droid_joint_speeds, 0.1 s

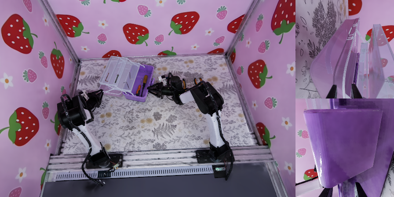R joints 27 128 63 48 -48 79, 412 35 70, 26 95 -19, -7 -18 -98, 29. L joints 24 114 34 60 49 -76, 418 348 60, 87 -44 -22, 21 -8 97, 18. Camera -166 48 971, 50 0 -87, -4 -100 -3

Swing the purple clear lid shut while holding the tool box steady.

[0.00, 0.00, 0.00, 0.00, 0.00, 0.00, 0.88, -0.01, 0.00, -0.01, 0.01, -0.03, 0.00, 1.00]
